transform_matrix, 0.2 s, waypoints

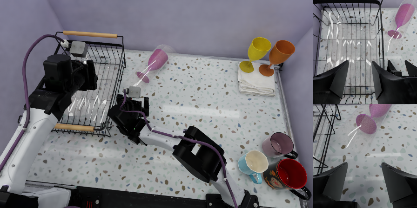R 412 80 78, 95 -10 -29, -10 -99 0, 76. L 418 243 252, 84 -7 -53, -9 -100 -1, 49. Camera 5 -14 867, 44 1 -90, 1 -100 0
right matrix: 0.285 -0.105 0.953 0.412 -0.035 -0.995 -0.099 0.080 0.958 -0.005 -0.287 0.078; gripper: 0.076
left matrix: 0.528 -0.090 0.844 0.418 -0.057 -0.996 -0.071 0.243 0.847 -0.011 -0.531 0.252; gripper: 0.049

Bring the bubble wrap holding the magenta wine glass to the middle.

right matrix: 0.277 -0.147 0.950 0.419 -0.021 -0.989 -0.147 0.074 0.961 0.021 -0.277 0.062
left matrix: 0.483 -0.083 0.871 0.420 -0.045 -0.997 -0.071 0.245 0.874 -0.005 -0.485 0.276; gripper: 0.050
